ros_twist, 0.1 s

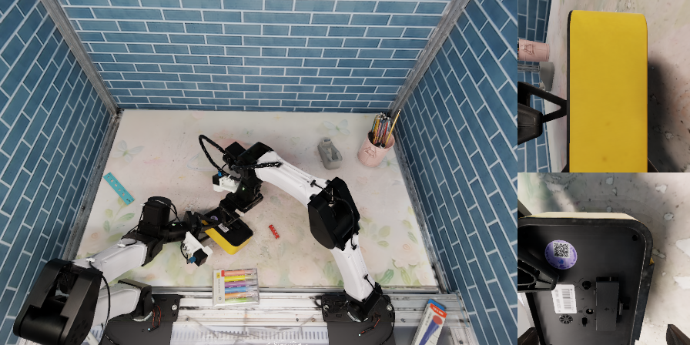R 249 49 88, -36 33 -87, 67 -55 -49, 90. L 218 121 63, 28 -83 -48, -41 35 -84, 41. Camera -98 -5 909, 52 -2 -85, 0 -100 2

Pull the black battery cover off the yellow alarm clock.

right_twist: {linear: {x: 0.000, y: 0.000, z: 0.000}, angular: {x: 0.00, y: 0.02, z: 0.03}}
right_gripper: {position: 0.048}
left_twist: {linear: {x: 0.000, y: 0.000, z: 0.000}, angular: {x: 0.00, y: 0.00, z: 0.00}}
left_gripper: {position: 0.000}
